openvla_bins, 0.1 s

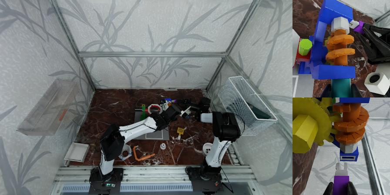R 235 33 902, -92 -30 26, 0 -64 -77, 19. L 167 110 820, 37 -13 92, 86 -31 -39, 23. Camera 894, 0 -64 -77

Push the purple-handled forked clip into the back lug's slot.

128 128 128 128 128 128 0 128 128 128 128 128 128 0
